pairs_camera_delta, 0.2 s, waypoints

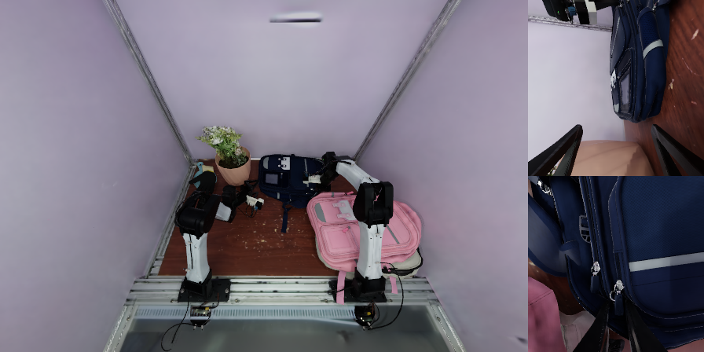R 304 78 892, -18 57 80, 24 -77 60, 19. L -41 65 866, 71 -42 56, -8 75 66, 85. Camera 790, -1 -64 -77

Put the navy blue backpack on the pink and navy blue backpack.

R: position x=-2 y=+2 z=+6 rotation rx=+0.3 ry=-0.9 rz=+0.3 grip=-19 | L: position x=+0 y=+0 z=+0 rotation rx=+0.3 ry=-0.1 rz=+0.1 grip=+1
